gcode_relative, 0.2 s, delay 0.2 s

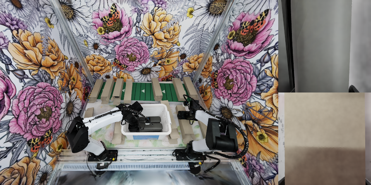R 287 -323 28, 43 11 -89, 0 -99 -12, 80. L 158 59 107, -2 -31 -95, -100 0 2, 59. Camera -176 30 853, 67 2 -74, 0 -100 -3

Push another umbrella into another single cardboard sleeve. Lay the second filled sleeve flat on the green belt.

T1 G91 G1 X0.7 Y0.7 Z0.3 A0.0 B-0.1 C0.3 S59.6
T2 G91 G1 X-0.4 Y0.0 Z0.0 A0.0 B0.0 C0.0 S33.0
